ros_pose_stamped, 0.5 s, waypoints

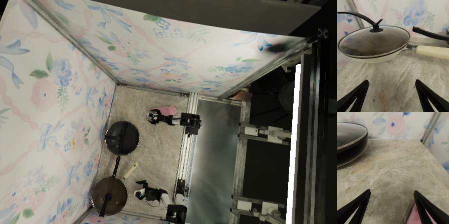R 379 -320 56, 88 -9 -46, -9 -100 4, 93. L 380 318 80, 93 10 -35, 9 -100 -3, 93. Camera 194 -215 1394, 2 -12 -99, -99 -16 0
right_pose: {position: {x: 0.3786, y: -0.3203, z: 0.0562}, orientation: {x: 0.855, y: -0.027, z: 0.516, w: 0.039}}
right_gripper: {position: 0.0926}
left_pose: {position: {x: 0.3802, y: 0.3176, z: 0.0801}, orientation: {x: -0.821, y: -0.031, z: -0.569, w: 0.038}}
left_gripper: {position: 0.0926}

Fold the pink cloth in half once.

right_pose: {position: {x: 0.3608, y: -0.3441, z: 0.0774}, orientation: {x: 0.912, y: 0.007, z: 0.409, w: 0.006}}
right_gripper: {position: 0.0403}
